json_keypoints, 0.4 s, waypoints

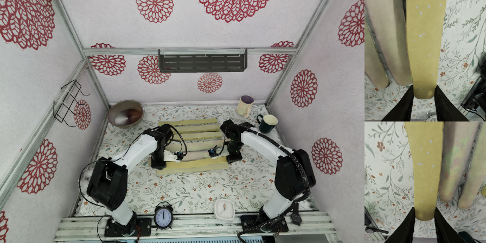R 283 -184 89, -1 1 -100, 100 7 -1, 35. L 256 170 89, -2 -1 -100, -100 -6 2, 35. Camera -119 70 892, 63 -2 -77, -3 -100 0
{"right": {"points": [284.5, -184.3, 208.9, 255.7, -185.6, 89.2, 310.5, -181.6, 88.6]}, "left": {"points": [258.9, 170.6, 208.8, 229.0, 168.1, 89.4, 283.8, 171.5, 88.3]}}

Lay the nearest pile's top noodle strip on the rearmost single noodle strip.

{"right": {"points": [403.9, -178.6, 202.8, 416.8, -177.0, 81.4, 459.5, -174.4, 94.2]}, "left": {"points": [382.2, 177.1, 203.1, 394.8, 176.6, 81.7, 437.2, 178.9, 94.1]}}
